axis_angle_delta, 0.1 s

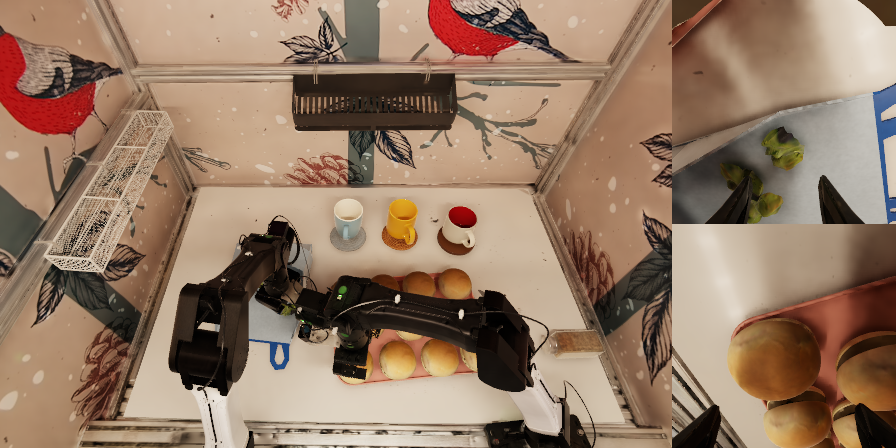R 195 44 87, 0 -12 -99, 96 -28 3, 92. L 351 211 50, 0 0 -100, -84 55 0, 49. Camera -74 108 897, 61 -5 -79, -10 -99 -1

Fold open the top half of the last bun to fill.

right position: -0.4 0.6 -0.1; rotation: -0.35 0.00 0.94 0.7; gripper: 9.3
left gripper: 4.9
